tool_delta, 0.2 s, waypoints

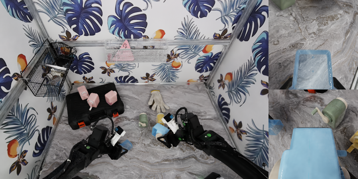R 155 718 333, -64 68 35, 65 25 72, 80. L -63 782 287, 69 68 25, 61 -37 -70, 54. Camera 872, 0 74 67, 100 0 0

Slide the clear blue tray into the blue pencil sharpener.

R525505496495510500459 L526519498484501477459
